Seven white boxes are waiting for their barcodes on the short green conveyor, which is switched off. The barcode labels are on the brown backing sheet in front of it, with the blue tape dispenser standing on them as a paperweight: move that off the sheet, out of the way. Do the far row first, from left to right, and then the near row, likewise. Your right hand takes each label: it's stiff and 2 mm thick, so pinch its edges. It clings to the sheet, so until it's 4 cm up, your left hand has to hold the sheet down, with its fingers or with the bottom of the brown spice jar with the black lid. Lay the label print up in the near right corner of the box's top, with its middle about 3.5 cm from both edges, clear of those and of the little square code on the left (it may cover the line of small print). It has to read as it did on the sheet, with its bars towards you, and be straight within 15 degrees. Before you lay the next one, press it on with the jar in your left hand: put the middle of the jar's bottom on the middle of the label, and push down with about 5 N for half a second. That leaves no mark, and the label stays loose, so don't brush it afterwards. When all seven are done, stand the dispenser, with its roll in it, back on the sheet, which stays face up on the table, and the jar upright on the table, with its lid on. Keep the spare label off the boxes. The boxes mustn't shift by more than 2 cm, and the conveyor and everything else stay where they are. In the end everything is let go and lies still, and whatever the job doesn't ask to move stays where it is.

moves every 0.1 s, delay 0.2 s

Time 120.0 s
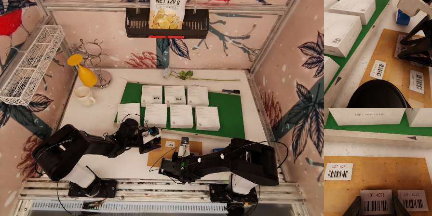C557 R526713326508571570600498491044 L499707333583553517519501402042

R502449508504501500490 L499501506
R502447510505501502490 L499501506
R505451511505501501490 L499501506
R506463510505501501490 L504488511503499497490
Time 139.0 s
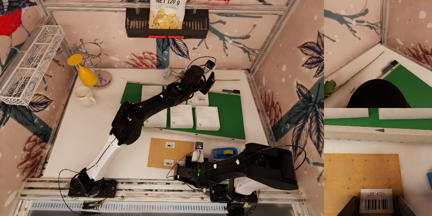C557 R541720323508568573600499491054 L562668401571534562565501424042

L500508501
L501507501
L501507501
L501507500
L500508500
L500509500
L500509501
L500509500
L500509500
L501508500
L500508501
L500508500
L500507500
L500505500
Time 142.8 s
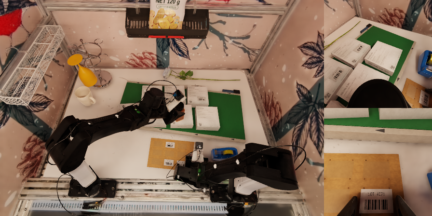C557 R541720323508568573600499491054 L521676357580550533539499408042

L473495467501509501490
L467499461500510503490
L473498468500508502490
L475500467500509502490
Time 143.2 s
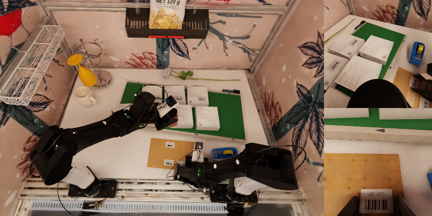C557 R541720323508568573600499491054 L513675348581551528533499406042

L473506465500510503490
L467512460499511504490
L474509467499510503490
L482519475500508502490
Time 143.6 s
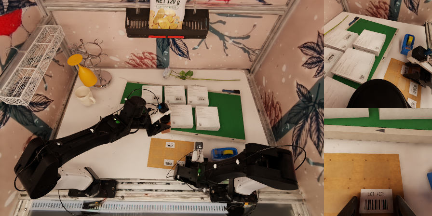C557 R541720323508568573600499491054 L505676340582553523527500404042

L489532481500506501490
L488544482500505501490
L492529487501504499490
L498523495503503497490
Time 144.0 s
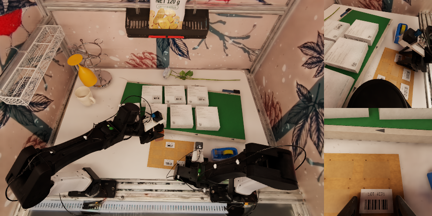C557 R541720323508568573600499491054 L500685333580557517523497403042

L503523499505503495490
L502531499504503496490
L501523498503503497490
L502514499504502496490
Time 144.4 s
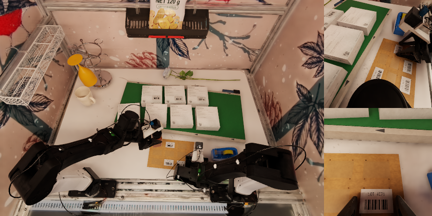C557 R541720323508568573600499491054 L499696332580558516522496403042

L503507501506502495490
L502510499505502496490
L500514497503502498490
L500511497503502498490
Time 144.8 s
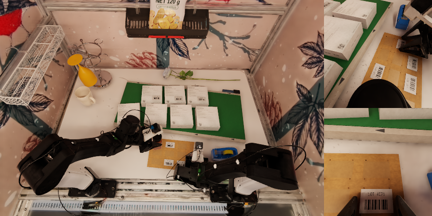C557 R541720323508568573600499491054 L499702333581556517522498403042

L500507497503502497490
L500505497503502498490
L499504496502502498490
L499504496502502498490
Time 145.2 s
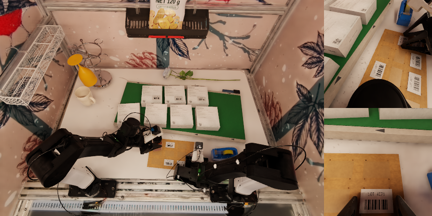C557 R541720323508568573600499491054 L500706333581556518522498403042

L498505495502502499490
L497506494
L497506494
L498506495
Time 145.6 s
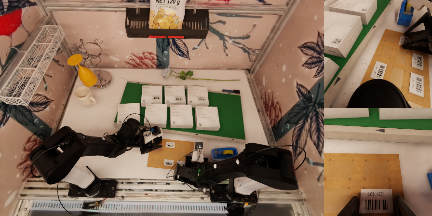C557 R541720323508568573600499491054 L500707333582555518522499403042

L498507495
L498505495
L497505494
L496505493
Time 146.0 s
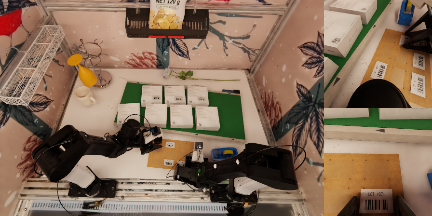C557 R541720323508568573600499491054 L500707333582554519522500403042

L496505493
L496505493
L496505493
L496505493
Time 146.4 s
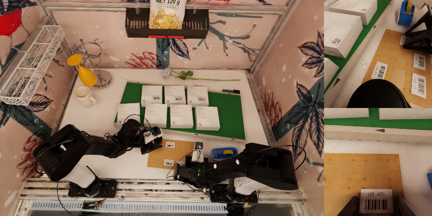C557 R541720323508568573600499491054 L500707333582554519522500402042

L496505494
L497505495498501501490
L497505495497501501490
L497505495497501502490
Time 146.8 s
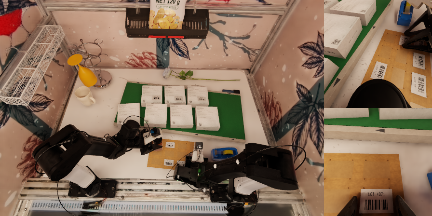C557 R541720323508568573600499491054 L500707333583553519521502402042

L497505496497501502490
L497505496497501502490
L497505496497500502490
L498504497497500502490
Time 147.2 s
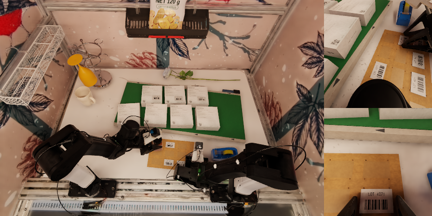C557 R541720323508568573600499491054 L500707333583552518520502402042

L498504497497500502490
L498504497497500502490
L499504498
L499504499
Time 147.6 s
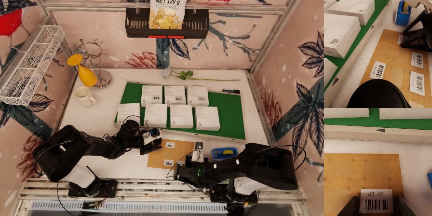C557 R541720323507568573600499491054 L500707332583553518520501402042

L499503499
L499503499
L500502499
L500502499
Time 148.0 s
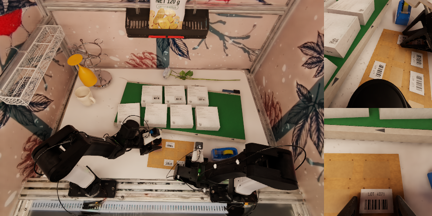C557 R541720323507568573600499491054 L500707332583553517520501402042

R500500500500500500482 L499502499
R500500500500500500482 L499503500
R502500499500500498490 L499502500
R502500499500500498492 L499502499
R502500500500500498492 L499502500
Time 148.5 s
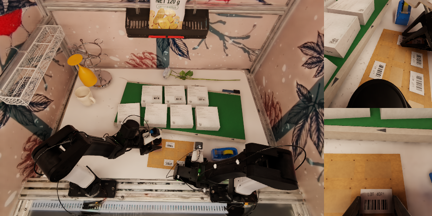C557 R541720323507568573600500491044 L500707332583553517520501402042

R503500500500501498492 L499502500
R503493504 L499502500
R503485509 L498502501
R503470508 L498502501
R503456507 L497502502
R498459506503499501490 L497503502
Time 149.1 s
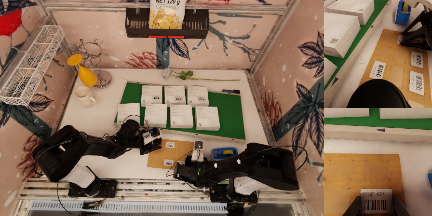C557 R542718323509570571599497490044 L500707332583553517520500402042

R500458505503500500490 L497502502
R505458504503500498490 L497503503
R504455505503501499490 L498503503
R505453508504501501490 L498503503
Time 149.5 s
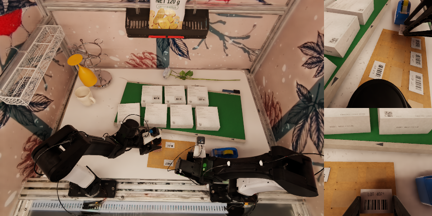C557 R542708323508571570600497492044 L499707332583553516519499402042

R507457509504501500490 L498503503
R507469507504501499490 L503489509505499497490
R503478506504500500490 L508478513508499494490
R501486505504500500490 L510471516510499492490
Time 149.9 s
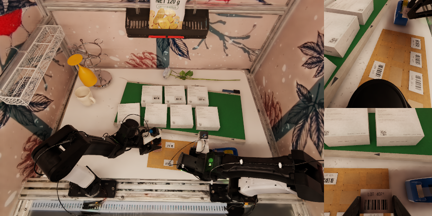C557 R543697324508571570600498491044 L499707332583553515519499402042

R498486506504501502490 L510465515510499493490
R497486506505501503490 L510459515510499493490
R496486507505501504490 L509454515511499492490
R496487507505501504490 L511450517513499491490
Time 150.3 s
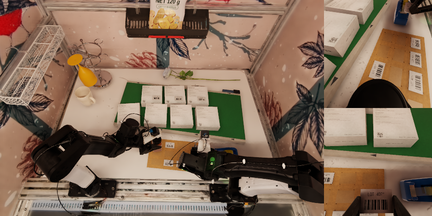C557 R545697324509571570600495492044 L499707332582555514519497402042

R497489506505501503490 L514448519515500489490
R498492504504501501490 L515447521516499489490
R499496503503501501490 L515447522516499488490
R499498502 L515447521516499488490
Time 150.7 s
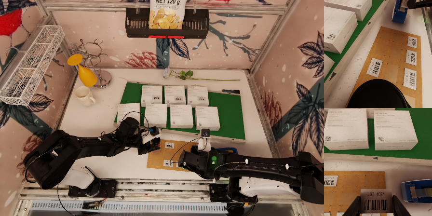C557 R544694325508570571600498491044 L498705331581558512519494402042

L516446522517500487490
L516447522517500487490
L516450522517500487490
L516452522517500487490
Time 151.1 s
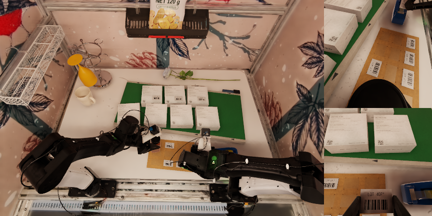C557 R544693326508568573600498491044 L498703330580558512519494402042

L516452522517500487490
L517452522518500486490
L517451522518500486490
L516455521517500487490
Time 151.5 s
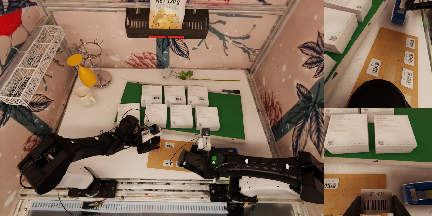C557 R544693326508568573600498491044 L498702331580559512519493402042

L513464517515500489490
L510476513511500492490
L506485508508500494490
L505489506506500496490
